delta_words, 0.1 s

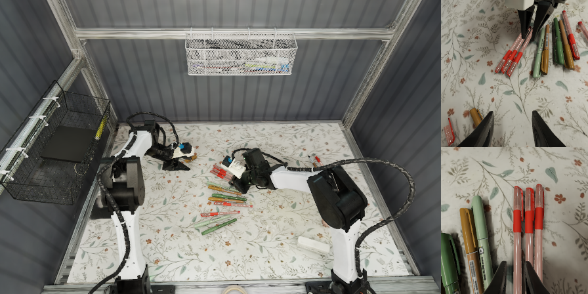R 44 855 537, -56 75 36, 52 -2 85, 21. L -135 785 577, 75 66 6, -7 17 -98, 45. Camera 877, -1 77 64, 100 1 0

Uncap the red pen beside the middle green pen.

R right 1 down 4 near 1 tipaway 0 close 1 L right 0 tipaway 0 open 1
